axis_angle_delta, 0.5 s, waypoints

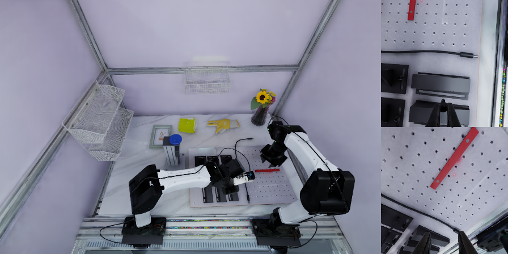R 260 -300 149, -3 3 -100, -77 -64 1, 29. L 161 -122 127, 15 -51 -85, -99 -13 -10, 8. Camera -117 64 879, 65 3 -76, 2 -100 -3

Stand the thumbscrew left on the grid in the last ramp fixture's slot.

right position: 0.6 -0.5 -0.1; rotation: -0.53 -0.85 0.00 1.9; gripper: 3.0
left position: -2.5 1.1 -4.5; rotation: 0.91 0.31 -0.27 22.8; gripper: 0.0
